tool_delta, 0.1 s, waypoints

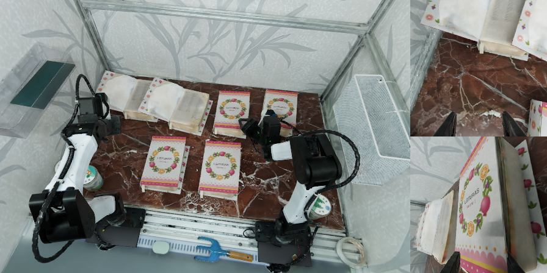R 188 834 597, -43 43 80, 59 80 -11, 44. L -342 735 517, -8 76 65, 99 0 13, 45. Camera 918, 2 84 54, 100 -2 0

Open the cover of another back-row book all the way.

R508484491500500499501 L500499500500500501499
